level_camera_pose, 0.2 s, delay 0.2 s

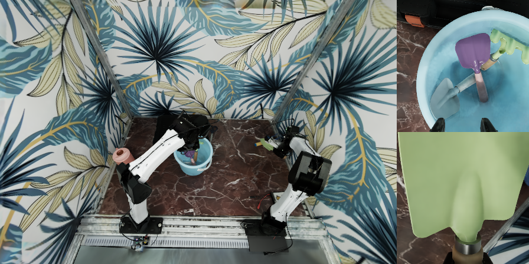R 523 813 493, 14 95 29, 69 -30 66, 22. L -43 629 408, -11 92 38, 98 4 18, 33. Camera 886, 2 78 62, 100 -3 0
R631703373514595529569470566022 L489657352489592538598504518033

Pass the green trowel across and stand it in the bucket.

R614692367506592538572470562000 L499653351510594533599489501046
